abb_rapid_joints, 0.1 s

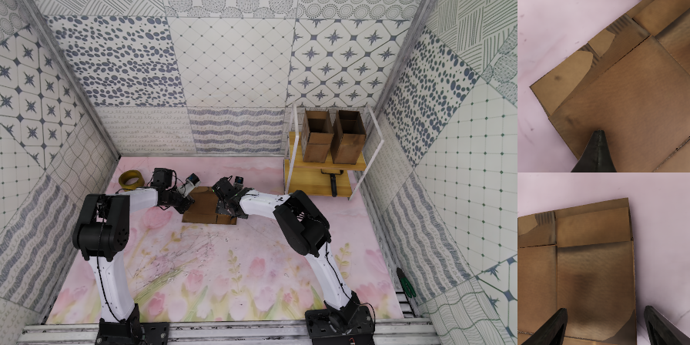R joints 42 127 90 -25 14 50, 419 15 22, 49 12 -86, -15 -96 -22, 71. L joints -7 119 72 -12 22 35, 464 179 18, 41 -44 -80, -74 -67 -1, 0. Camera -133 -28 888, 64 -7 -76, -7 -100 2
T_ROB_R: MoveAbsJ [41.6,127.3,90.4,-24.6,14.3,49.6], vmax, fine, tool0;
T_ROB_R: g_MoveTo 70.9;
T_ROB_L: MoveAbsJ [-7.3,118.8,72.2,-12.4,22.0,35.3], vmax, fine, tool0;
T_ROB_L: g_MoveTo 0.0;

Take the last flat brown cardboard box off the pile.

T_ROB_R: MoveAbsJ [42.3,129.2,92.5,-25.2,14.5,50.7], vmax, fine, tool0;
T_ROB_R: g_MoveTo 70.0;
T_ROB_L: MoveAbsJ [-7.4,118.8,72.0,-13.5,21.7,35.1], vmax, fine, tool0;
